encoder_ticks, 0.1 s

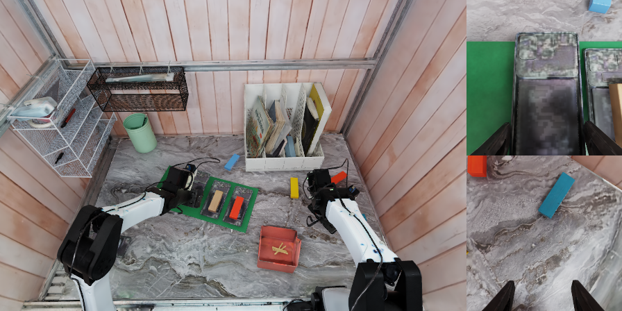R joints -3 76 52 -53 24 57, 251 -386 113, 17 -41 -89, -90 -44 3, 56. L joints -28 114 71 -10 -2 -4, 436 83 42, 54 -23 -81, -39 -92 0, 75. Camera -77 -55 889, 63 -4 -78, -9 -100 -2
2012,2914,2641,1446,2321,2697,56,1731,3350,2854,1930,2021,2002,75

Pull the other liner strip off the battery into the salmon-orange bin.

1939,3085,2720,1503,2452,2861,56,1729,3377,2842,1951,2016,2002,58
